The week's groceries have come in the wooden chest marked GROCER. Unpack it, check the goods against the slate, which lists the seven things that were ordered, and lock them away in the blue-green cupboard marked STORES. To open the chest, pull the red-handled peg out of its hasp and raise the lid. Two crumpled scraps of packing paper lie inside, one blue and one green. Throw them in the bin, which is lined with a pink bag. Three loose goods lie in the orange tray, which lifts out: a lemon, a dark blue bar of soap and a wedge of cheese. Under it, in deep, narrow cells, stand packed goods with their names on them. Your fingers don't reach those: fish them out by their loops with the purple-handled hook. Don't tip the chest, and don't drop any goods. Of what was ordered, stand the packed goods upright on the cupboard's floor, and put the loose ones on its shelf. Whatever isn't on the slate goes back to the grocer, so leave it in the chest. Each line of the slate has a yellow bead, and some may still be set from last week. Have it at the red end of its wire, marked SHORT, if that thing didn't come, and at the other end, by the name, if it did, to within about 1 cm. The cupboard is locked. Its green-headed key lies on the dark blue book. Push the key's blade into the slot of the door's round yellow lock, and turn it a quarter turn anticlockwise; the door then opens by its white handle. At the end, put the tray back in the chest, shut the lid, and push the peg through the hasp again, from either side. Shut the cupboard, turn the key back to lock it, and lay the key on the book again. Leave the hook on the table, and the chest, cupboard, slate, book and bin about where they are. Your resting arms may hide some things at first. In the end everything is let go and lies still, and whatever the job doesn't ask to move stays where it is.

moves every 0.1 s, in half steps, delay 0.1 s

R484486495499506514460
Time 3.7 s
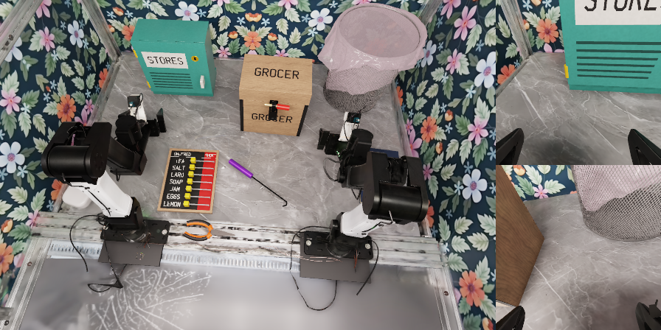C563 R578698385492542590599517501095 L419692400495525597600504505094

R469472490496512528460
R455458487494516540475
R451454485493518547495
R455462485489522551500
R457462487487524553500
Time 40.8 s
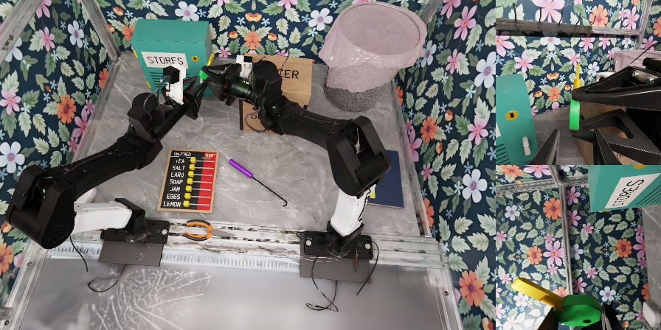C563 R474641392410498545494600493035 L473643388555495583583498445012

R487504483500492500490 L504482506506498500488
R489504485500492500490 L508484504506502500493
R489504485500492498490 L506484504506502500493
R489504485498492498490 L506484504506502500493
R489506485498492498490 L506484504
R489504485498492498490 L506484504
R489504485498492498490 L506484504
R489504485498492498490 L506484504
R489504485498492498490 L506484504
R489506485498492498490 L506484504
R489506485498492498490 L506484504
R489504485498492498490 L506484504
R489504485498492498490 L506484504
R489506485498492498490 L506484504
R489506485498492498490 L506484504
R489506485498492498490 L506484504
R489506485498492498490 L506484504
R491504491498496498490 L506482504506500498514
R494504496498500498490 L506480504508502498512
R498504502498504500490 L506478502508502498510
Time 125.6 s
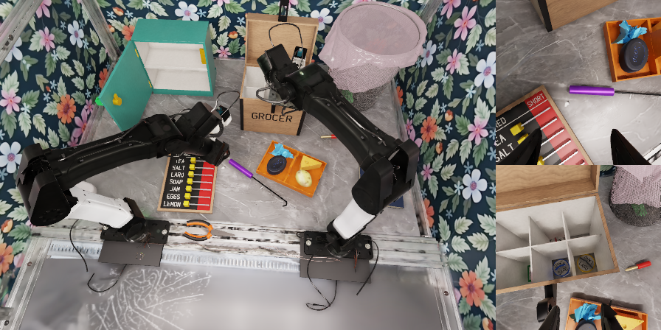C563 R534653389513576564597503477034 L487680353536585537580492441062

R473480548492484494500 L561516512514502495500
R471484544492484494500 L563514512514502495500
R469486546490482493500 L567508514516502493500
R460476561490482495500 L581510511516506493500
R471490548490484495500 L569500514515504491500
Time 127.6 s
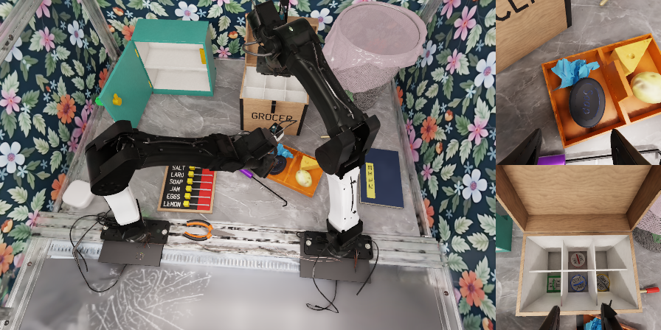C563 R525645403507580560599499490034 L522693354545578544571499430062

L520488507508502496500
L516486505508502496500
L516488505508502496500
L516488505508500496500
L514488503506500498500
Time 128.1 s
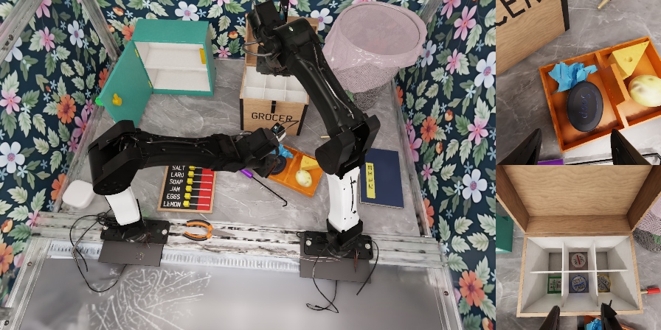C563 R525645404507579561599499490034 L523693355545577545571499430062

L512490503
L510492503
L504498502
hold
hold
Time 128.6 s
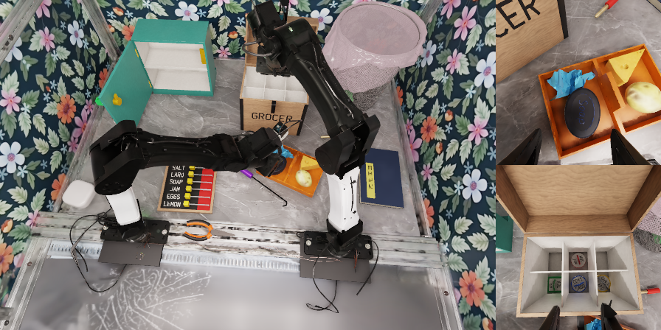C563 R525645404507579560599499490034 L524692355546575547571501430062

hold
hold
L502526494494504504500
L503552488491508511500
L509570487487510513500
L513572489485512513500
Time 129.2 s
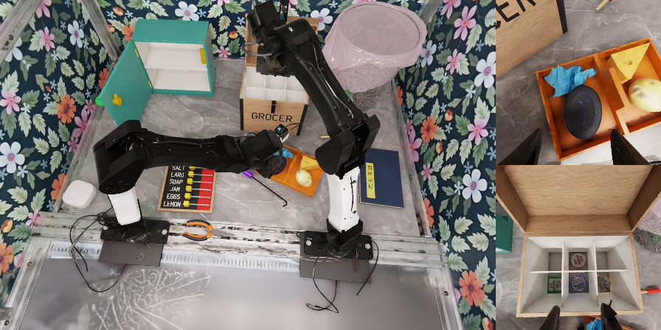C563 R525645404507579560599499490034 L524698355543579545570503429062

L513544491488510505500
L518530501492506500500
L519522509496504496500
L519520511
L515524509
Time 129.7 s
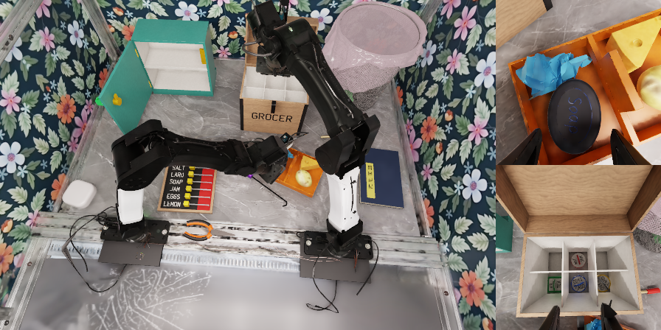C563 R525645404507579560599499490034 L528706354541581541567503426062

L513520511
L513516513
L509510509
L506512508
L506512508
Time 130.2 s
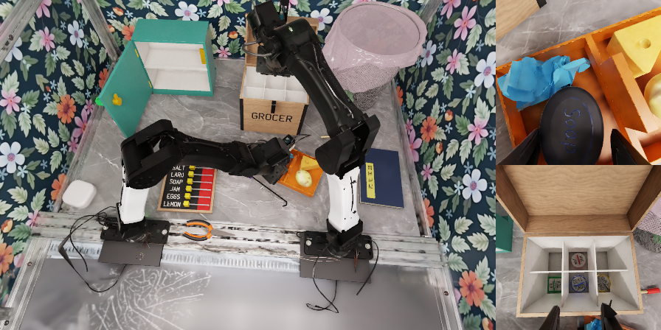C563 R525645404507579560599499490034 L529709356542581541567503426062

L507516510
L507518510
L504512508
L502506506
L500502504
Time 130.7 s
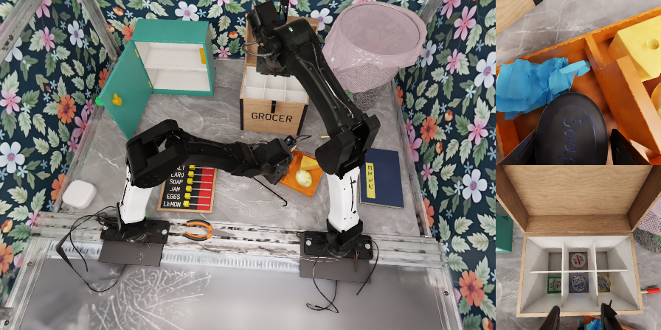C563 R525645404507580560599499490034 L531712356542581541567503426062

L500502504
L500502504
hold
hold
hold
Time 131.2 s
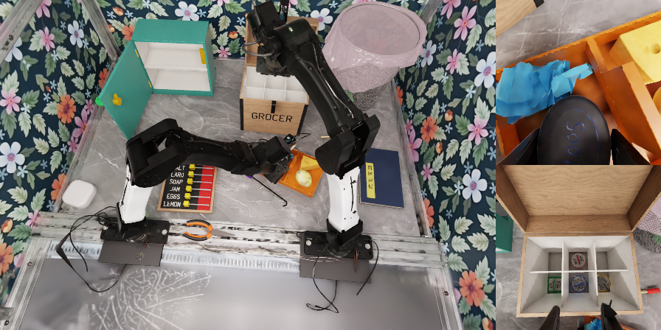C563 R525645404507580560599499490034 L531712357543581539567501425062

hold
hold
L498500500500500500495
L498500500500500500495
L498500500500500500491
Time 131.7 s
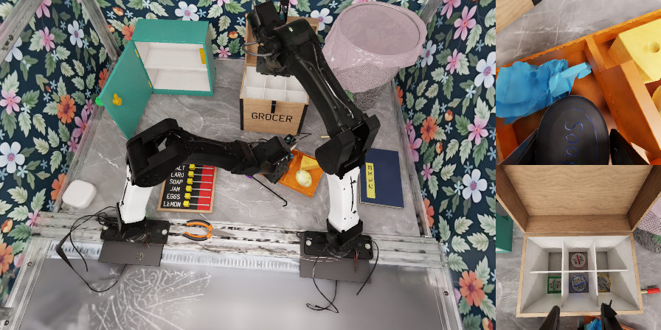C563 R525645404507580560599499490034 L531712357543582539566500425057

L498500500500500500491
L498500500500500500491
L498500500500500500495
L498500500500500500495
L500500500500500500495
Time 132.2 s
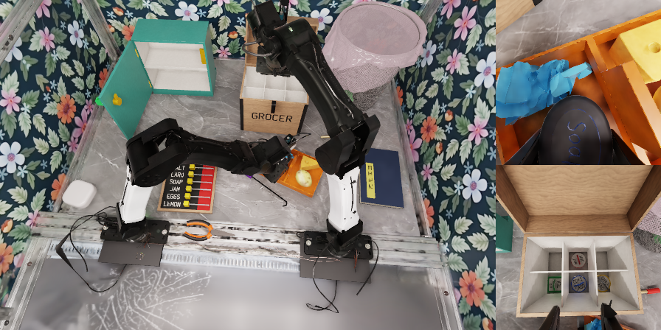C563 R525645404507580560599499490034 L531712357543582539566500425055

L498500500500500500506
hold
hold
R500498500500500500516 L498478500
R500498500500500500516 L498456500
